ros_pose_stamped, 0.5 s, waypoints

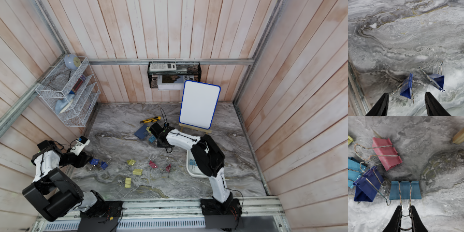R 349 -23 48, 38 -2 -92, -2 -100 1, 17. L 242 420 109, 49 -26 -83, -46 -89 1, 49. Camera -115 -60 895, 63 -1 -78, -2 -100 0
right_pose: {position: {x: 0.3492, y: -0.0228, z: 0.0476}, orientation: {x: 0.981, y: -0.009, z: 0.195, w: 0.009}}
right_gripper: {position: 0.0167}
left_pose: {position: {x: 0.2421, y: 0.4198, z: 0.1090}, orientation: {x: 0.930, y: -0.227, z: 0.280, w: 0.073}}
left_gripper: {position: 0.0494}

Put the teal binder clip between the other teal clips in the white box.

right_pose: {position: {x: 0.3368, y: -0.0462, z: 0.1259}, orientation: {x: 0.980, y: -0.011, z: 0.201, w: 0.009}}
right_gripper: {position: 0.0000}
left_pose: {position: {x: 0.2421, y: 0.4197, z: 0.1091}, orientation: {x: 0.930, y: -0.227, z: 0.279, w: 0.073}}
left_gripper: {position: 0.0501}
